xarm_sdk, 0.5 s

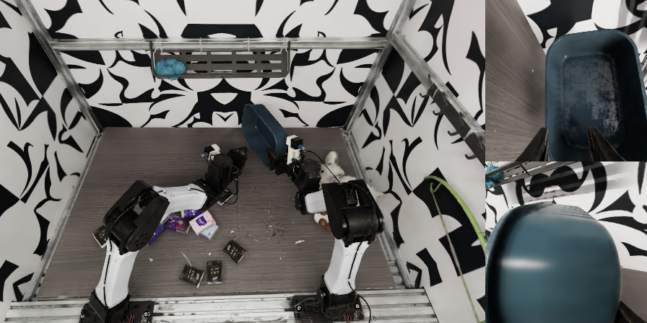R 488 -194 165, 90 43 0, 42 -90 -12, 65. L 482 -70 142, 85 -47 -22, 11 -25 96, 38. Camera -117 -31 879, 61 -4 -79, -4 -100 2
right.set_servo_cartesian([487.5, -194.0, 164.7, -90.9, -83.1, -63.9])
right.set_gripper_position(636)
left.set_servo_cartesian([482.1, -69.8, 141.7, 102.8, -9.1, 59.1])
left.set_gripper_position(367)

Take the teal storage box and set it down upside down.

right.set_servo_cartesian([487.5, -194.9, 173.1, 87.8, -47.8, -243.6])
right.set_gripper_position(244)
left.set_servo_cartesian([410.4, -23.6, 135.0, 116.5, -14.9, 56.9])
left.set_gripper_position(400)
